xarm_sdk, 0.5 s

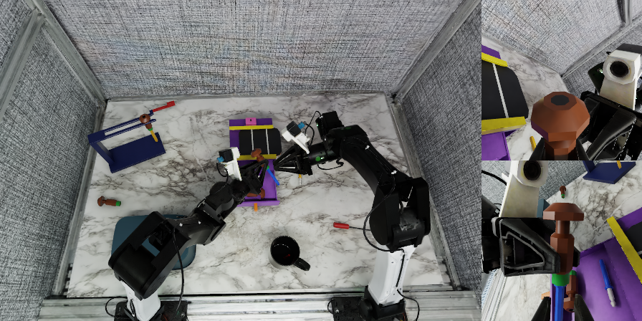R 387 -66 150, -15 94 -31, 83 -5 -56, 19. L 391 -19 156, 74 -67 -2, -43 -50 75, 20. Camera 32 49 914, 44 -1 -90, -2 -100 0
right.set_servo_cartesian([387.2, -66.4, 149.7, -118.6, -50.3, 31.6])
right.set_gripper_position(170)
left.set_servo_cartesian([390.8, -19.1, 155.5, 91.9, -41.2, 46.4])
left.set_gripper_position(181)

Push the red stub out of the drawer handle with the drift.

right.set_servo_cartesian([355.3, -110.0, 127.6, -135.9, -42.2, 47.2])
right.set_gripper_position(215)
left.set_servo_cartesian([418.8, 24.1, 182.0, 98.1, -47.6, 52.9])
left.set_gripper_position(0)
